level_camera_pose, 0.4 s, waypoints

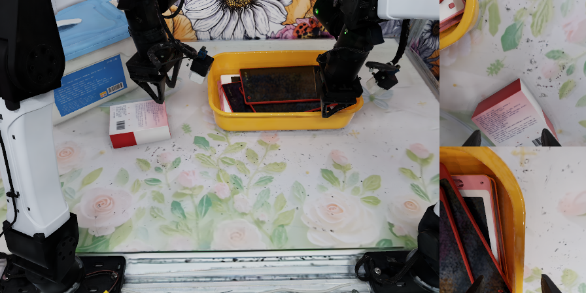R 219 448 521, -6 99 15, 3 15 -99, 49. L -118 415 528, 9 100 -3, -36 1 -93, 52. Camera 547, -1 75 67, 100 1 0
R555612380494599515503515401049 L471604382509600497464501407052

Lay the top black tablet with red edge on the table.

R555604386490598516533518408050 L476603387519598502491503400050
